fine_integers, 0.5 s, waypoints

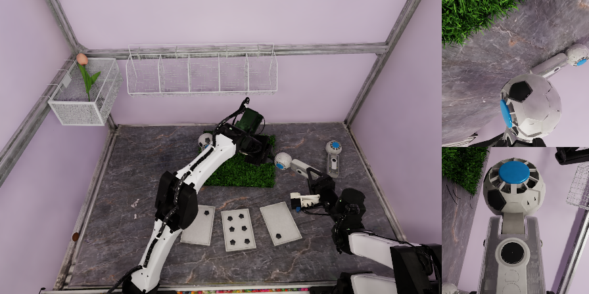R 351 -249 151, 95 29 -12, 4 26 96, 47. L 418 -117 168, 13 -68 -72, 78 -38 50, 18. Camera -120 67 878, 64 -1 -77, -2 -100 -1
35088,-24871,15108,9154,15995,11882,4658,41775,-11735,16759,21236,11101,-2730,1756

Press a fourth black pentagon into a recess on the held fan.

35101,-24915,15173,9182,16007,11913,129,41836,-12260,17493,21008,10999,-2734,1157
